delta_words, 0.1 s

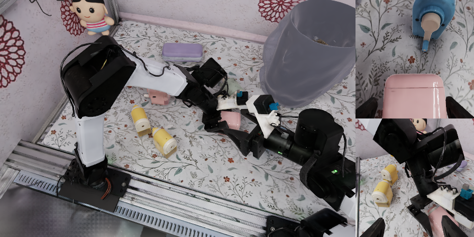R 143 501 298, -70 32 64, 68 0 74, 71. L 151 642 388, 66 74 -14, -17 -3 -98, 82. Camera 695, -2 85 53, 100 2 0

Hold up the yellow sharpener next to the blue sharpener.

R right 0 open 1 L left 15 up 68 away 1 ccw 6 tipleft 1 open 1
